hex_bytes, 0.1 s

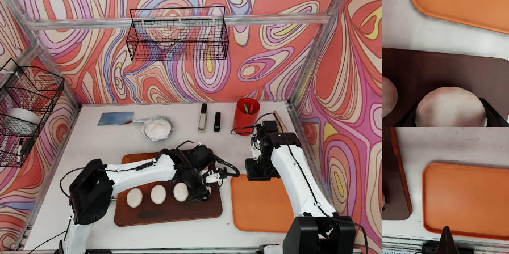R 199 711 347, -6 99 10, 100 5 4, 0. L 16 801 345, 31 95 5, 18 -1 -98, 68. Camera 854, -3 78 63, 100 4 0

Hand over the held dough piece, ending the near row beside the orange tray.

8028007FB800800800FFF800800800800800800BA1
